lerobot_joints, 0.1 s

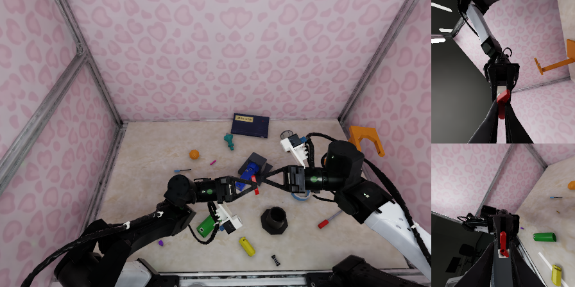R joints 27 58 53 -11 -55 43, 203 -49 340, 12 98 -16, 53 -20 -83, 26. L joints -38 77 32 67 51 105, 192 -13 322, -1 -97 24, 53 -21 -82, 11. Camera -108 85 871, 63 -1 -78, -1 -100 0
{"right_j1.pos": 26.9, "right_j2.pos": 58.4, "right_j3.pos": 53.0, "right_j4.pos": -10.7, "right_j5.pos": -55.0, "right_j6.pos": 43.1, "right_grip.pos": 28, "left_j1.pos": -38.3, "left_j2.pos": 77.2, "left_j3.pos": 32.4, "left_j4.pos": 67.1, "left_j5.pos": 50.7, "left_j6.pos": 105.3, "left_grip.pos": 12}

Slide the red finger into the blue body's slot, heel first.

{"right_j1.pos": 28.8, "right_j2.pos": 59.9, "right_j3.pos": 52.3, "right_j4.pos": -6.6, "right_j5.pos": -53.0, "right_j6.pos": 44.9, "right_grip.pos": 27, "left_j1.pos": -38.3, "left_j2.pos": 77.3, "left_j3.pos": 32.4, "left_j4.pos": 67.1, "left_j5.pos": 50.7, "left_j6.pos": 105.1, "left_grip.pos": 0}
